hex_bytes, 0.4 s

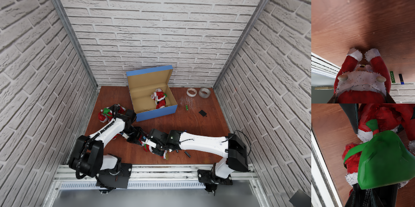R 29 778 255, -32 93 17, 31 -7 95, 22. L -57 795 303, 55 82 -17, 31 -1 95, 48. Camera 886, 3 79 61, 100 -4 0

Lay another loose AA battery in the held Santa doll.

7F880F7DD800800800C558008008008008008008A1
